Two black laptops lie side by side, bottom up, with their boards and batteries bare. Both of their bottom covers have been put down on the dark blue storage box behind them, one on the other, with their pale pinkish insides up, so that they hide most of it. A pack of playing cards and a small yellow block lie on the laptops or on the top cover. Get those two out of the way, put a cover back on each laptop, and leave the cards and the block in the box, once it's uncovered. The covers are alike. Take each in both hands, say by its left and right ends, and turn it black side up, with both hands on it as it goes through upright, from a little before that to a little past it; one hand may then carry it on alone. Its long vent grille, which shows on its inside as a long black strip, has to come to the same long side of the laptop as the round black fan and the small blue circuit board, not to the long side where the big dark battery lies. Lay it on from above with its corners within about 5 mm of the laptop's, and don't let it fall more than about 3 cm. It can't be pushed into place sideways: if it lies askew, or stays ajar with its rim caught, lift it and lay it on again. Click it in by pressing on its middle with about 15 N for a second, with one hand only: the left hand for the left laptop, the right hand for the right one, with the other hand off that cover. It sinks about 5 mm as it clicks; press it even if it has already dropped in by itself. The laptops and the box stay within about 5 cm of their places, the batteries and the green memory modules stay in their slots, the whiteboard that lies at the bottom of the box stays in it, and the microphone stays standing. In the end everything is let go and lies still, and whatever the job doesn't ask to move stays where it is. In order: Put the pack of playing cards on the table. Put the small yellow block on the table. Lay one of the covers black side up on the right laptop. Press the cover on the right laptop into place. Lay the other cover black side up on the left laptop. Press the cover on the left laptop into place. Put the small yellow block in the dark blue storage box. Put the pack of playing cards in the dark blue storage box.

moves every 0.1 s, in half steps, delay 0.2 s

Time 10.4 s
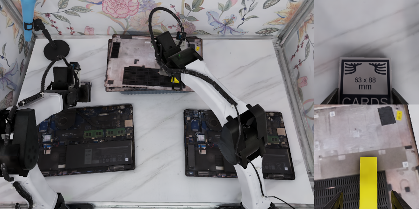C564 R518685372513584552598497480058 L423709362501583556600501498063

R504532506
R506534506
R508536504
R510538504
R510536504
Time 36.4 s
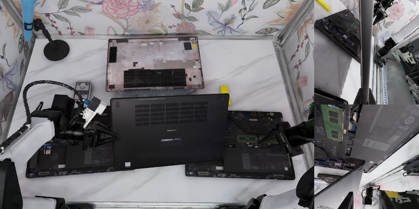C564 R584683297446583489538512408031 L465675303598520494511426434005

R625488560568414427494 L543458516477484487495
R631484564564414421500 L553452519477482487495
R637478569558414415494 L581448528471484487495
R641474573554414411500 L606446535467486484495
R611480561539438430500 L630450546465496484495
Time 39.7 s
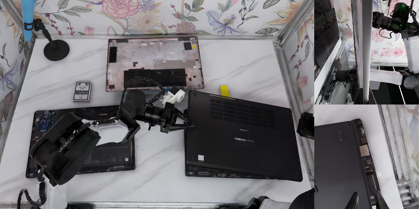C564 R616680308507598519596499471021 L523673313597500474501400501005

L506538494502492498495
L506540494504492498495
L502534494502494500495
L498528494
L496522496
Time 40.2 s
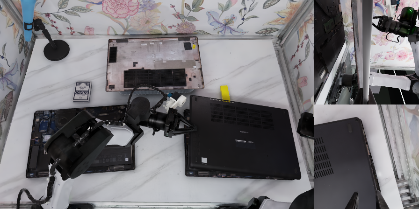C564 R616680308507598519596499471021 L526681312597501478501400502005

L496524494
L496526492
L496526492502498500495
L496524492
L496522492
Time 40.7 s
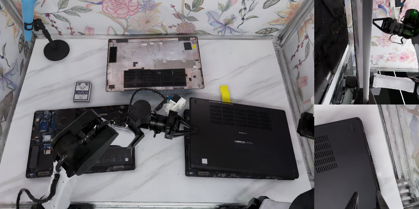C564 R616680308507598519596499471021 L526685312598501479501400502005

L496518492
L496512492
L494508492
L494506492
L494508492
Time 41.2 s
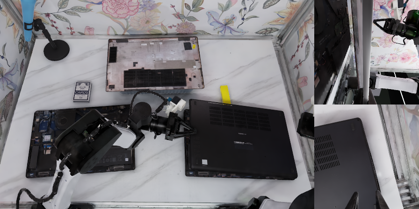C564 R616680308507598519596499471021 L527687312598501479501400502005

L494506494
L496504496
hold
hold
hold
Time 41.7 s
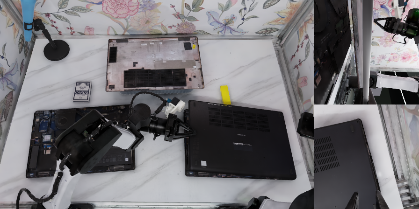C564 R616680308507598519596499471021 L526687311598501479501400501005

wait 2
R470504499494494500500 L500506500500498500508
R442510499488486501500 L500512500
R418514496484480501495 L500514500
R410518490480478501495 L502516500
R413520480478480501495 L500518500500500510500
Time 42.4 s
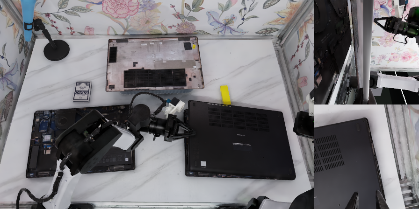C564 R610680310505598517598499478019 L526688311598501480501400501005

R415520474478482499495 L500522500499500520500
R415518474478482499495 L498528502498500534500
R417520472478484499495 L496528502496500542500
R423522474478484497495 L496532500496498548500
R427530474478486497500 L494542502495498552500
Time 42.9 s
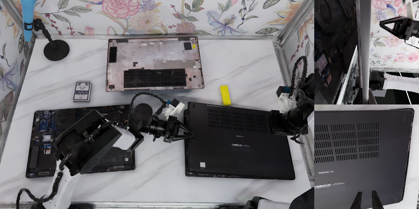C564 R592683311501600507600500496009 L526691311597510480509400497006

R439542475480492497495 L492552502493498552500
R449554476482496497500 L490556498492498550508
R473544477486500497500 L488556493490496542500
R481542485492502496500 L485568489488494537500
R484540491496502496500 L483568489488494533508
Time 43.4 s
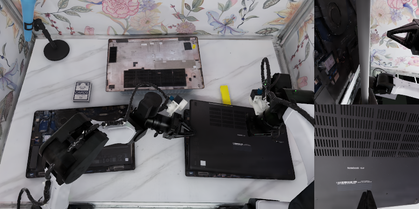C564 R579688308499600497600501505000 L527691313594527479526404493008

R486540491496502496508 L485562489489494529500
R486540491 L486562489489494527508
R490536494 L488562491489494525500
R490534494 L488562491487494523500
R492530492 L488562491487494523500
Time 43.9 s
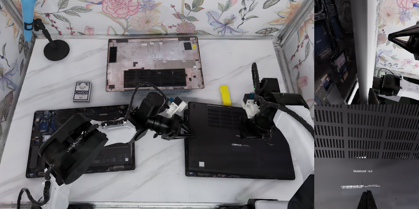C564 R576693308499600497600501504000 L526694312593531479530405493010

R494528492 L488566491487494523500
R494528490 L488568491487494521500
R492530490 L488570491487494521500
R495528488496498496500 L488568491487494521508
R496524490496498496500 L488564491487494521500
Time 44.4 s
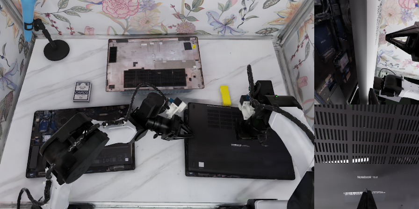C564 R574696309499600497600501504000 L526695312593532479531405493010

R501518488496500496500 L488560491489494521500
R501516488496500496500 L488556489489494519500
R501514486496500496500 L488554489489494519500
R501514486496500496500 L488554489487494519500
R503510488496500496500 L488552491487494519500
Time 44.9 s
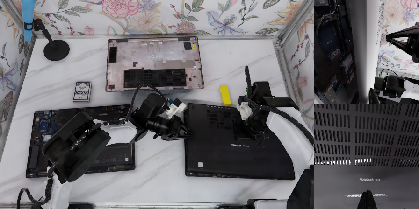C564 R573698309499600498600501504000 L526697312592532479531405493011

R502506494 L488550491487494519500
L490542492489496517508
L490534492489496515500
L492526492489496514500
L494516494492498508508
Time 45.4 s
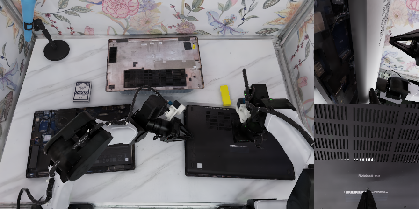C564 R573699307501600496600499504000 L525701312591536480536407496013

L494510496494498506500
L494506498494500504500
L494502498
L494500498494502502508
L494500498
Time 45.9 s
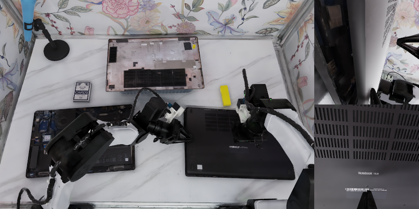C564 R573699307501600496600499504000 L525703311590539481539408497014

L496498498
L498496498
L500494498
L500494496
L500494496
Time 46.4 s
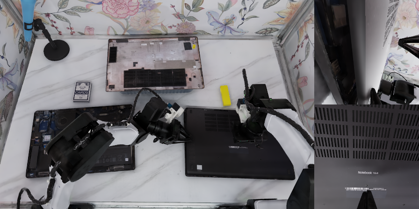C564 R573699307501600496600499504000 L525703311590540481540409497015

L500494496
L500494496
L500494496
L500494496
R500500500500500500490 L500494496498502496514
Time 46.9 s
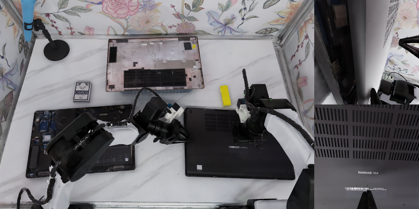C564 R573699307501600496600499504000 L525703311589540481541409497015

L500496496498502496507
hold
hold
L502500502506498498500
L502500504506498498500
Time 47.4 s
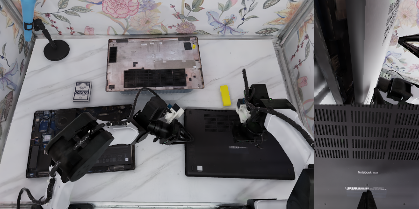C564 R573699307501600496600499504000 L525703310589539478541409501022

L502500504506498498500
L488498505
L476496505
L462492506504498500504
L450488508
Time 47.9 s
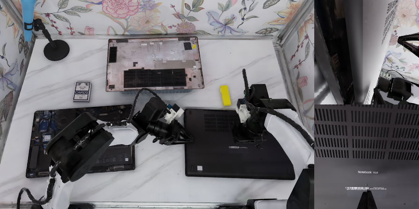C564 R573699307501600496600499504000 L524703310590538479539408499022

R500516500 L449476510
R500530500 L457460510
R500528500 L479444511510502494500
R500526506 L491422514515504489500
R500520510 L495420512517506487500
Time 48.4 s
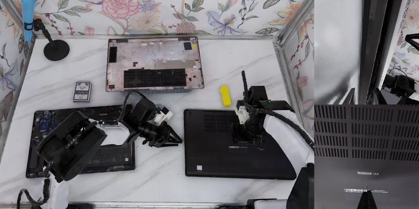C564 R573702306501600494600499504000 L514706309588543479545411506025

R500520510 L493424514515504487500
R500520506 L495428514515504487500
R500514506 L497436512515504487500
R500514506 L502442510515504489500
R500516506 L504446510515504489500
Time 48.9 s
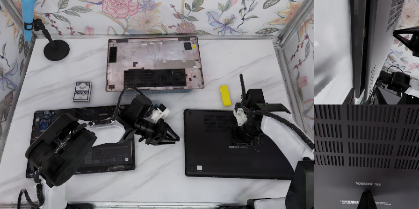C564 R573706307501600495600499504000 L512701310588543478545411505025

R500520504 L505448512515502487500
R500522504 L507446514515502487500
R500516504 L509446514515502487500
R500514504 L509444516515502485500
R500514504 L509450514515502487500
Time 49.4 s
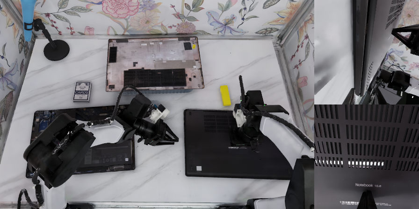C564 R573707307501600495600499504000 L512700309587543478545411505025

R500514504 L509464512510502490500
R500514504 L508480510508502492500
R500514504 L506490508506502496500
R500514504 L504494506
R500514504 L502498504
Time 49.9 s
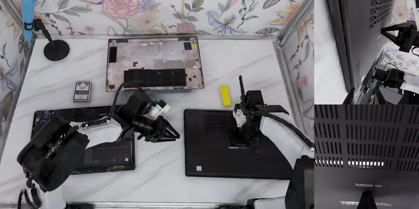C564 R573707307501600495600499504000 L512695310589540479541409500025

R500514504
R500514504
R500514504
R500514504
R500514504
R500514504
R500514504
R500514504
R500514504
R500514504
R500514504
R500514504
R500514504
R500516504
R500516504
R500516504
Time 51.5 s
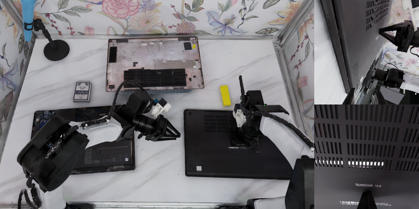C564 R573707307501600495600499504000 L513694311590539479540408498025

R500516504
R500522504
R500524504
R500524504
R500526504
R500526504
R500528504
R500528504
R500528504
R500528504
R500528504
R500528504
R500528504
R500528504
R500528504
R500528504
R500528504
R500500500
hold
R500498500
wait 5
R500462500 L500466500
R500426500 L498432502
R493396526513488513514 L467418522500492498500
R486378551529476525509 L436416543502488494500
R477406571544458538516 L399444563500482494500
R470438581554444545509 L385474567498482494500
R462460592566432543517 L379490562498484492500
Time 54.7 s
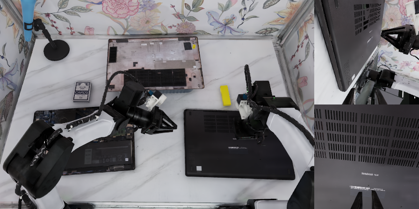C564 R573693313494600506599505511013 L505683319591539488539408501025

R455462608580426542512 L379488556500486490500
R452462614590424534517 L381486554501486488500
R454458620599422531511 L381486556503486486500
R456456622605424521515 L385486563505486484495
R460454622609424515510 L385494565503484484495
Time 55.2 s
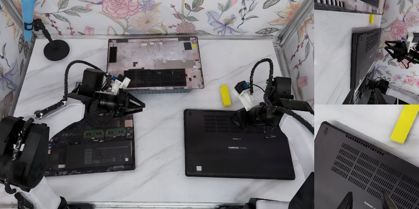C564 R568692329464587534584515552040 L478683336593536506535407508025

R460450618614426509512 L385500563501484484500
R464444616616430504507 L387500563501484484500
R465444610618432498507 L389496567503484484500
R467442605620434494500 L391496569505482484500
R469444601623436492500 L408504582505478488500
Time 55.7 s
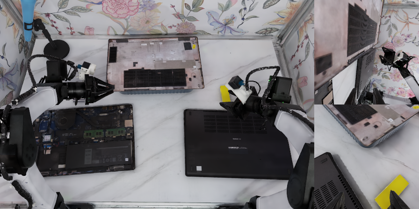C564 R562691351440557556556481581057 L451683354592529525528404509021

R471438601625438488500 L425512599504476490500
R473428601629440486500 L466520623506470494500
R471426595629440482500 L491526640508466496500
R472432583625442482500 L511528647512460493500
R470442573619444480500 L521524651517456487500
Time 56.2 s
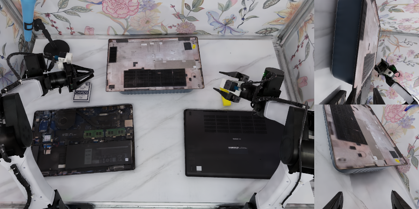C564 R557690372422524558528431567058 L435688373587526543523403512021

R471452557607450481500 L521514641519458477500
R476460547597456483500 L516502629521460471500
R480468533581462486500 L509488609524466469500
R483474527569468487500 L506480590524472469500
R489482512547478490500 L505474556519480477500
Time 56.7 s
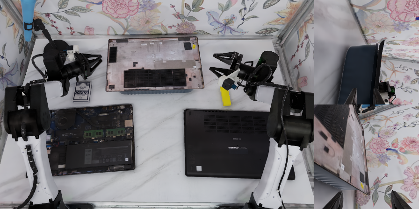C564 R552683387409502542506402520058 L440699398576515563511401510021

R494486502530486493500 L507474528513488485500
R496490496518490497500 L508476508508494490500
R500492498512494497500 L510482504508498494500
R500494500510496498500 L510488502506498496500
R500496502508496498500 L510492502
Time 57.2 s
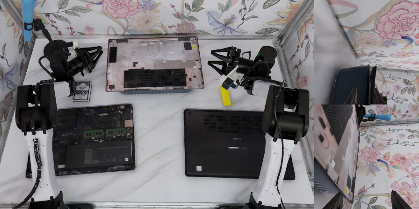C564 R550681388406499534502400503058 L439697404572505569502400505021

R502496502506498498500 L510498500
L508502500
L504506500
L500508500
L498506500
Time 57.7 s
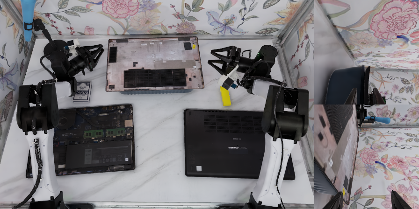C564 R550680388405498533501400498058 L441696405572501570500400502021

hold
hold
hold
hold
hold
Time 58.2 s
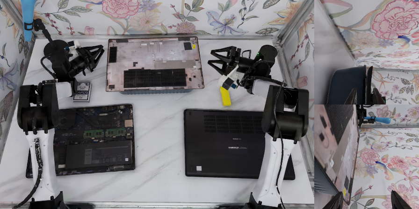C564 R550680388405499533501400499058 L441696405572502570500400502021

L508496500
L518492501
L518492501
L524490499
L522490499
L520488501
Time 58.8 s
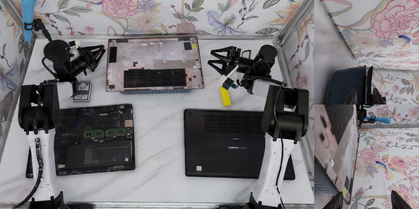C564 R550680388405499533501400499058 L443696405572502570500400502021

L520488501
L520488501
L520490501
L518488501
L512488501
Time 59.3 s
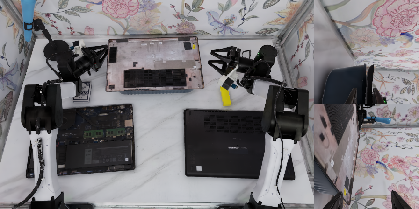C564 R550680388405499533501400499058 L446696405572502570500400502021

L506488500
L502490500
L502490500
L502490500
L502490500
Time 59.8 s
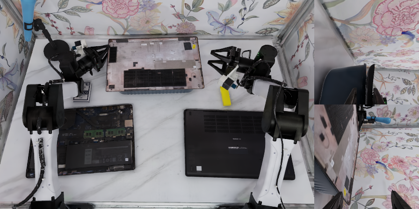C564 R550680388405499533501400499058 L448696405572502570500400502021

L502488498
L502486498
L502486498
L502488498
L500488500
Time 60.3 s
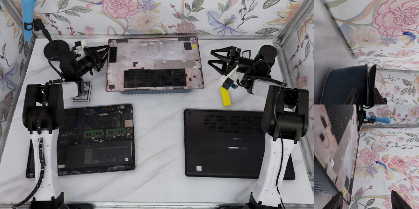C564 R550680388405499533501400499058 L448697405571503570500400504021

L500494500
hold
hold
hold
L498502498500500500479
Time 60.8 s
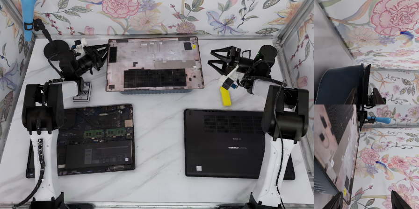C564 R550680388405499533501400499058 L448695405572502570500400503021

L498502498500500500479
L498500500500500500494
L500502500500500500494
L498502500500500500494
L496484500
